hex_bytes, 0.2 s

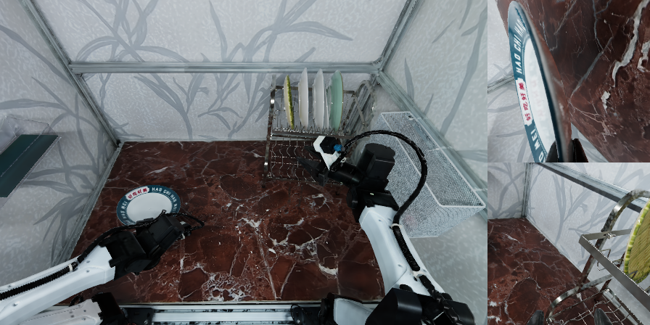R 177 476 424, -72 13 68, 63 -28 73, 40. L -294 669 291, -35 63 69, 3 75 -66, 6. Camera 799, 0 77 64, 100 0 0

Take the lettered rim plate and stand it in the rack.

7A26C78918A485773492D83D79E7B777E8B58E5FFF
